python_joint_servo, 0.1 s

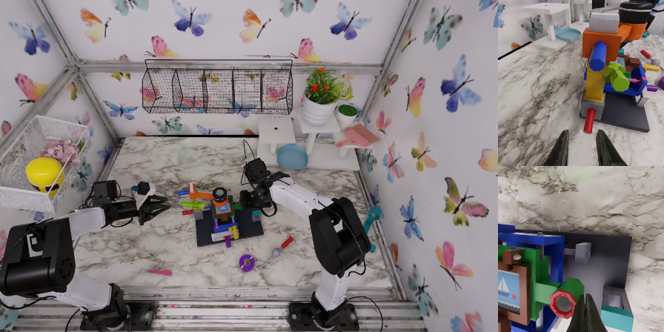R joints 30 102 72 -38 -8 19, 336 -78 96, 24 32 -91, 26 -93 -26, 0. L joints 11 89 39 -4 66 51, 318 212 132, 40 -85 -34, -90 -43 0, 29. Camera -125 -75 881, 63 -1 -77, 0 -100 1
right.servo_j([0.530, 1.786, 1.255, -0.656, -0.148, 0.328])
right.gripper.move(0.000)
left.servo_j([0.189, 1.557, 0.681, -0.070, 1.146, 0.898])
left.gripper.move(0.029)

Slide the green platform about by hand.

right.servo_j([0.543, 1.787, 1.267, -0.633, -0.171, 0.333])
